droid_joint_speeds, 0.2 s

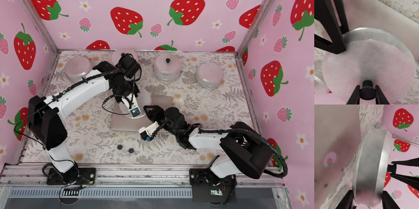R joints 48 81 24 39 2 -105, 267 -20 125, 66 68 -32, 3 40 91, 42. L joints -39 104 94 -65 2 116, 307 52 160, 18 -21 -96, -39 88 -26, 23. Camera -144 -49 891, 50 -1 -87, 0 -100 2

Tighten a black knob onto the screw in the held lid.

[0.01, 0.01, 0.01, 0.00, 0.01, 0.00, 0.71, 0.01, 0.00, 0.00, -0.01, 0.00, 0.01, 0.83]
